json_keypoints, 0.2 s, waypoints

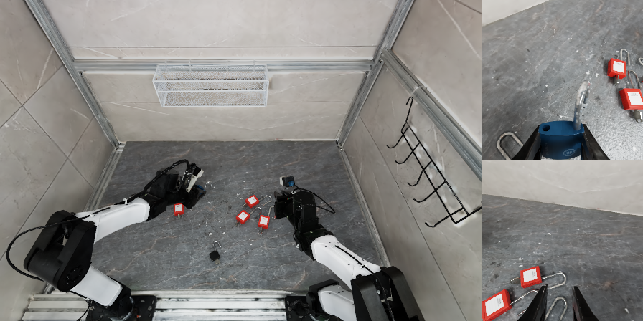R 341 -205 149, 87 27 -40, 29 -96 -2, 23. L 373 96 119, 57 -52 -64, -64 -76 5, 38. Camera -120 -65 880, 65 0 -76, 0 -100 0
{"right": {"points": [236.2, -237.9, 196.6, 335.1, -184.8, 149.0, 347.3, -225.6, 148.0]}, "left": {"points": [305.0, 159.2, 195.6, 354.5, 74.4, 120.9, 391.7, 118.5, 117.8]}}

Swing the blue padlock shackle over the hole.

{"right": {"points": [227.3, -219.5, 223.6, 321.5, -157.0, 178.1, 337.7, -196.3, 177.4]}, "left": {"points": [293.9, 145.1, 220.2, 366.2, 64.5, 167.7, 379.6, 79.4, 167.0]}}
